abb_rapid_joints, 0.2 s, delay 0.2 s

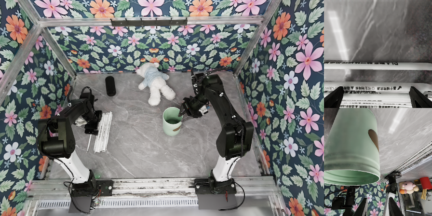R joints 12 106 101 -92 -36 82, 289 -144 200, -23 56 -80, -95 -32 5, 30. L joints 4 108 69 -51 1 -85, 330 333 20, -1 -1 -100, 100 -2 -1, 96. Camera -82 -48 941, 50 0 -87, -2 -100 -1
T_ROB_R: MoveAbsJ [11.6,106.0,100.6,-91.6,-36.4,82.3], vmax, fine, tool0;
T_ROB_R: g_MoveTo 29.8;
T_ROB_L: MoveAbsJ [4.3,108.0,69.4,-51.4,0.8,-84.7], vmax, fine, tool0;
T_ROB_L: g_MoveTo 95.6;

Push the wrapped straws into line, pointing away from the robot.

T_ROB_L: MoveAbsJ [3.8,107.9,69.4,-51.3,0.8,-86.3], vmax, fine, tool0;
